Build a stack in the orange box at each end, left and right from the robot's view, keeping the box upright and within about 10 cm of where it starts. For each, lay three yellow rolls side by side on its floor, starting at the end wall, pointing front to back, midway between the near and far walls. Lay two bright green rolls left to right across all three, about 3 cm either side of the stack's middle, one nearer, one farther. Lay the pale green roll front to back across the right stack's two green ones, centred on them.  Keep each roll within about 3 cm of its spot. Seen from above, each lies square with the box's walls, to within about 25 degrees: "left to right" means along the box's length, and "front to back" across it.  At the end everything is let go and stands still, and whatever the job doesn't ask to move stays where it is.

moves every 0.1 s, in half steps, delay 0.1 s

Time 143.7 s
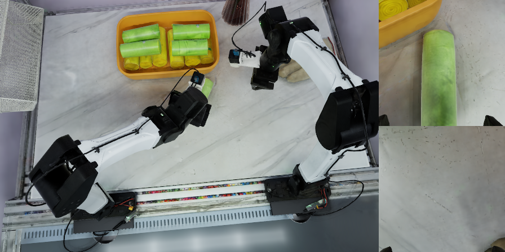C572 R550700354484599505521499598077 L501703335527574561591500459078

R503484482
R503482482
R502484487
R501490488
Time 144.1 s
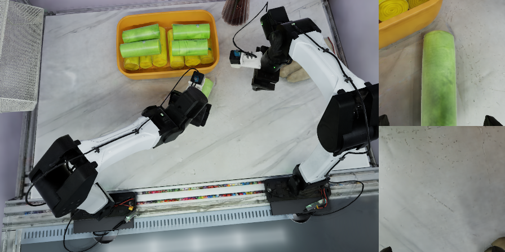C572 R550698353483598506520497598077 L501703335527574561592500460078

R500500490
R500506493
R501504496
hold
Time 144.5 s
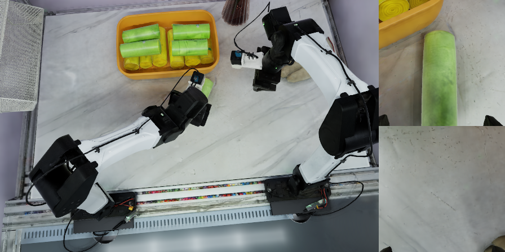C572 R550698352482598506519498598077 L500703335527574561592500460078

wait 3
L508514516
L515530533
L520544544
L521550545
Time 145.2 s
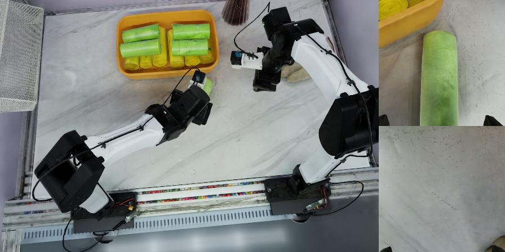C572 R550698351482598505519498598077 L501710339523576560593501462078

L521548535504504495500
L521544525505504494500
L518528516506506492500
L513528509505506494500
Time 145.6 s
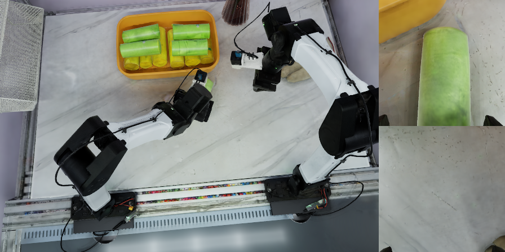C572 R550698351482598505519498598077 L503717343523576561593501463078

L508530503504506495500
L501536498
L498540493
L498534493
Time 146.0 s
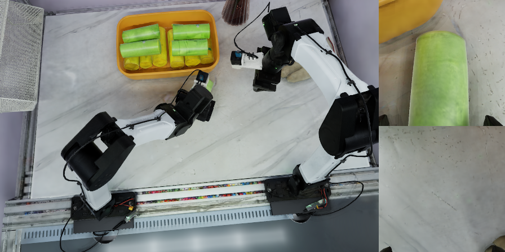C572 R550698351482598505519498598077 L504720344525575562593500462078

L499530494
L498528493
L498524493
L496518492
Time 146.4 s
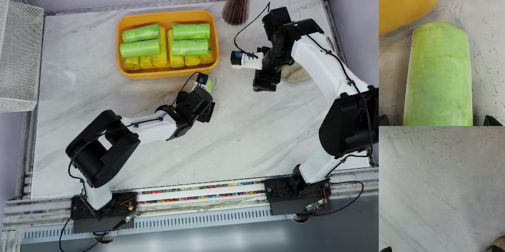C572 R550698351482598505519498598077 L505723344525574562593500462078

L496506492
L494498491
L494498491499504502460
L494498491499504502460
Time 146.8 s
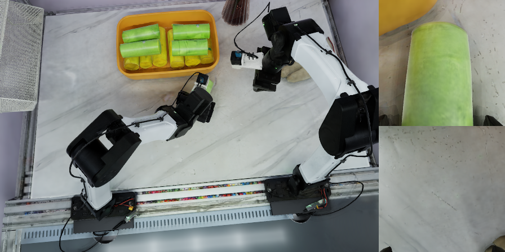C572 R550698351482598505519498598077 L505723344525574562593500462051

L494498491500504500460
L494498491500504500460
L494498491500504500462
L494498491499504502462
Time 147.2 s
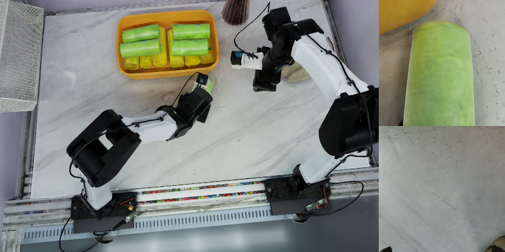C572 R550698351482598505519498598077 L505723344525574563593500462039

L496498492497504500462
L498498496
hold
hold
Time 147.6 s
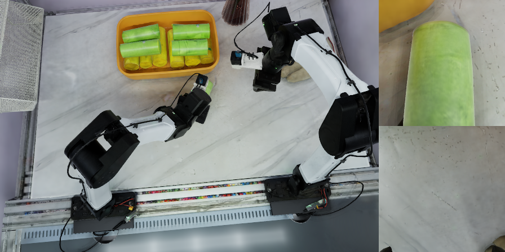C572 R550698351482598505519498598077 L504723343526574562592500461039

hold
hold
hold
hold
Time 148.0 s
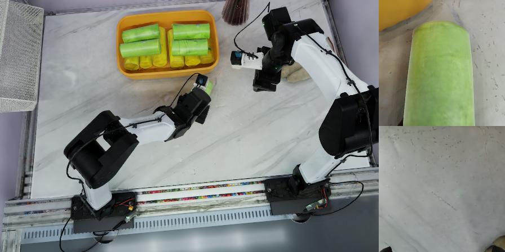C572 R550698351482598505519498598077 L504723343526575561592500460039

L501476498504500498490
L501452496505500496490
L502416497509500492490
L508388503513500489490
L508376509513494489490
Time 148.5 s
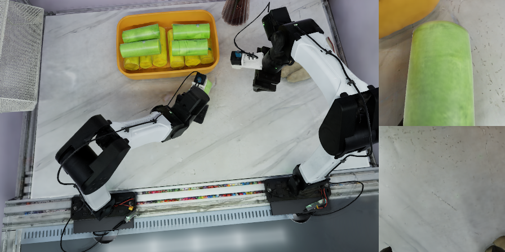C572 R550698351482598505519498598077 L503714342528573562592499460039

L509376514512490491490
L508380530508482493490
L499388539504474498490
L493408550500472500490
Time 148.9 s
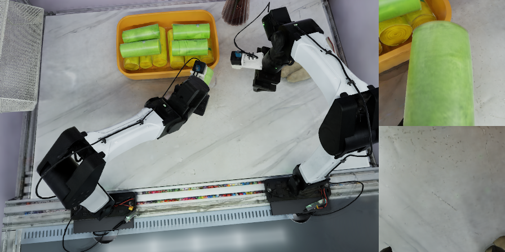C572 R550698351482598505519498598077 L504696345528570566593497464039

L485428554499472502490
L479456562498472503490
L475482571495472506490
L478500578494472508490
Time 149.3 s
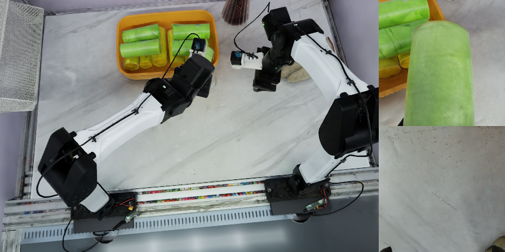C572 R550698351482598505519498598077 L503684353521570568597496474039

L481502580495472506490
L482500581498474503490
L484500583499474502490
L483502584500474503490
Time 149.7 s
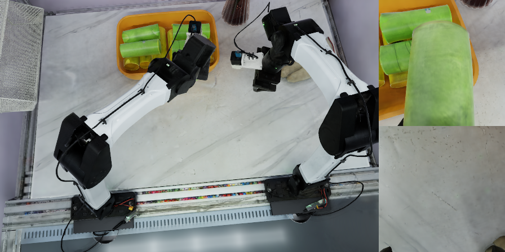C572 R550698351482598505519498598077 L500684364512573567599498485039

L484504585500474503490
L489506559500480503490
L488508553500480503490
L489510549500482503490
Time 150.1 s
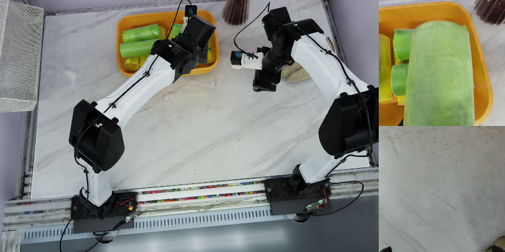C572 R550698351482598505519498598077 L498684374505574567600499494039

L493506557502480501490
L491510546503484502490
L490514540503484502490
L492516534503486502490
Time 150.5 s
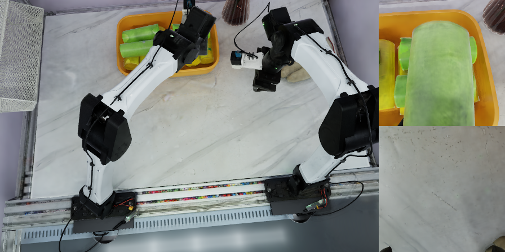C572 R550698351482598505519498598077 L497685379502575566600499498039

L494512538503486502490
L494512538504486501490
L494512535503486502490
L492512534503486502490
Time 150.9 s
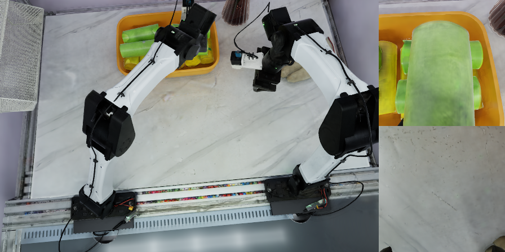C572 R550698351482598505519498598077 L496685382500575566600499501039

L494512535504488501490
L494512528504488501490
L495512524504490501490
L499508522504490501490
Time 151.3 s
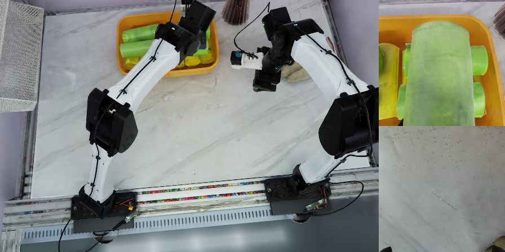C572 R550698351482598505519498598077 L496686384498576565600499503039

L500506520506492502490
L500506520506492502490
L499508519506492502490
L501508516504494501490
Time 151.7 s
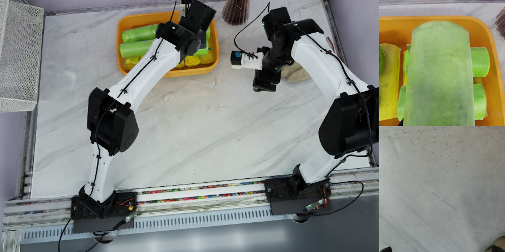C572 R550698351482598505519498598077 L495687385496575566600500505039

L502504511
L503494510
L502490507
L504490505
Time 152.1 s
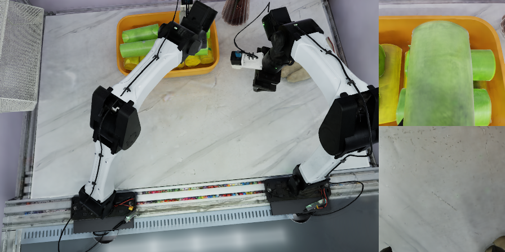C572 R550698351482598505519498598077 L495688387495575566600500507039

hold
hold
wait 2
L508514516
L517528535
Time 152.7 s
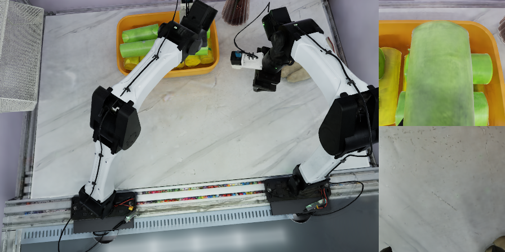C572 R550698351482598505519498598077 L496687387496574567600500507039

L519544541
L512560534
L503560517495500504490
L501546508
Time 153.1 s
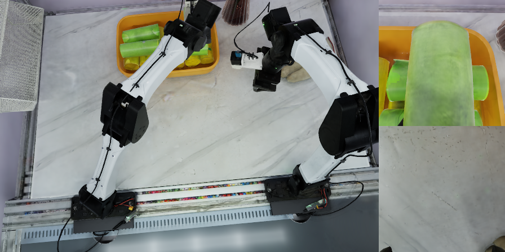C572 R550698351482598505519498598077 L499695393495574567600500508039

L502528504
L500530500
L498528496
L496522495
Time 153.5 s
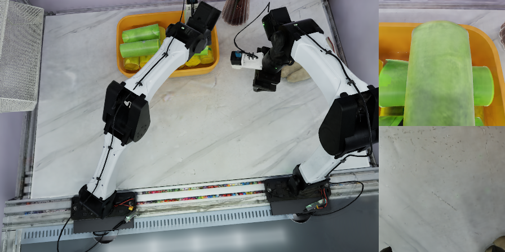C572 R550698351482598505519498598077 L499697394495573568600499508039

L496510495
L496510495
L495510494495502504518
L495510494495502504518
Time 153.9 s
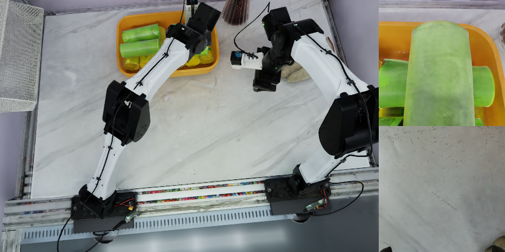C572 R550698351482598505519498598077 L499697395496573568600499508047

L495510494496502502516
L495510494
L495510494
L496512492495502504500
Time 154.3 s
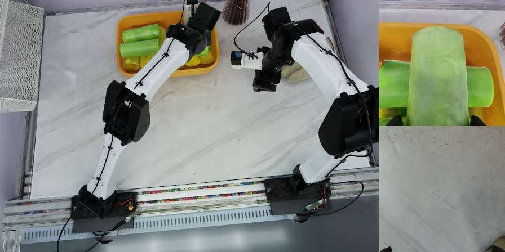C572 R550698351482598505519498598077 L499697395496573569600498508055

L496498492496502502500
L496484492499502502500
L496454492504502498500
L498424493509502494500
L493398485513500492525
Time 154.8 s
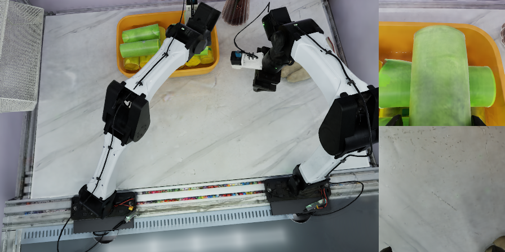C572 R550698352482598505519498598077 L499697395496573568600499508055

L488376476517500490525
L479388457513500492513
L473412443507500498500
L472444437503500500500
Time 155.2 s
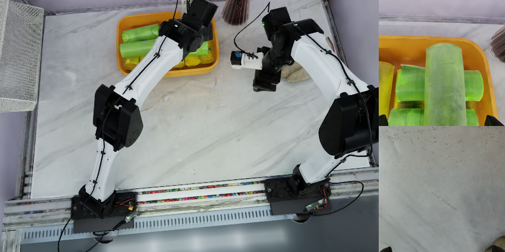C572 R550698352482598505519498598077 L496683390498569572600495508079

L471466434499500502500
L470478433496500502500
L471476434
L474474431500500500500
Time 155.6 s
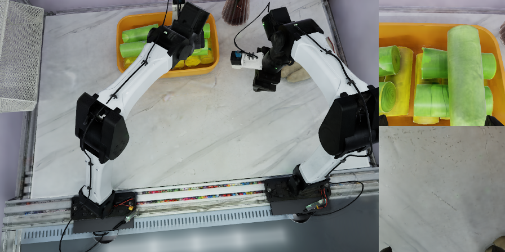C572 R550698352482598505519498598077 L489682380495572569600499508079

L475474429501500498500
L490472453
L491478458502500497500
L490484463
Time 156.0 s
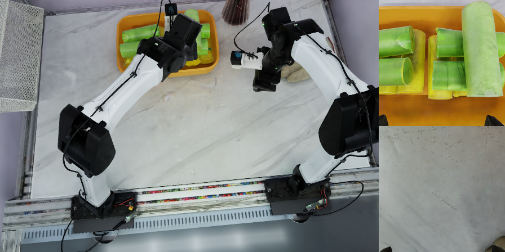C572 R550698352482598505519498598077 L485680372495573568600500508079

L486490455501500498500
L493484465
L497480473505500496500
L499482477
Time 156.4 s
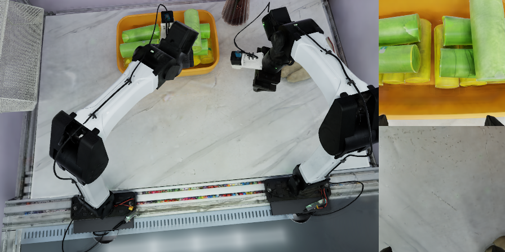C572 R550698352482598505519498598077 L483681367495574567600501507079

L496490475502500497500
L497488478
L498486479502500497500
L498486479
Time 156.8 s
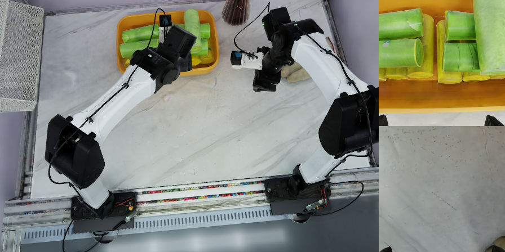C572 R550698352482598505519498598077 L481683364494575566600502507079

L499488477
L501486481
L505484486
L506482492
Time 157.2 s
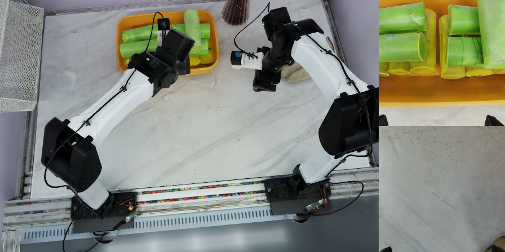C572 R550698352482598505519498598077 L480683362494575565600502507079

L506484492
L506484492
L506484492
L505484494
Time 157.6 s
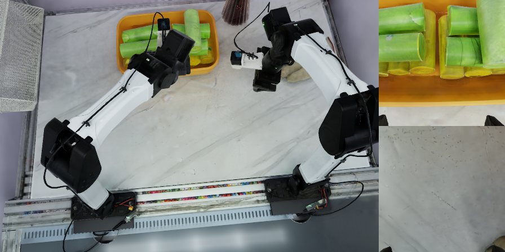C572 R550698352482598505519498598077 L481683362495575566600501507079

L501490496
L500496497
hold
hold
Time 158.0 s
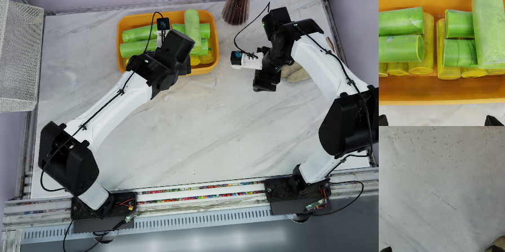C572 R550698352482598505519498598077 L481681361496574567600499507079

hold
hold
hold
hold
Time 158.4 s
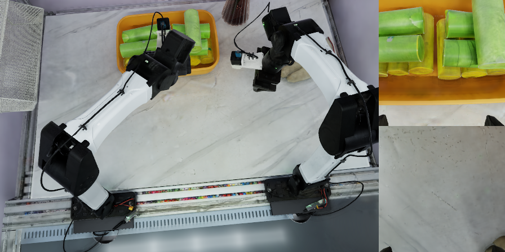C572 R550698352482598505519498598077 L481681361495574567600499507079

hold
hold
hold
hold
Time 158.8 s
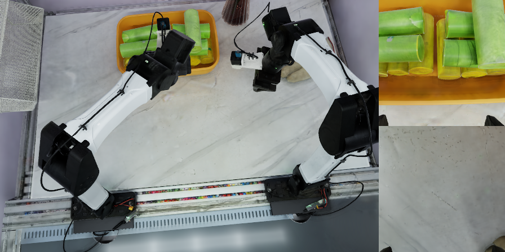C572 R550698352482598505519498598077 L481681361495574567600499507079

hold
hold
hold
hold
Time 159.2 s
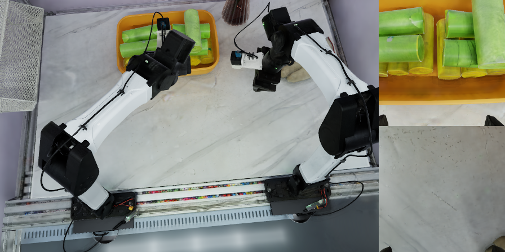C572 R550698352482598505519498598077 L481681361495574567600499507079

done
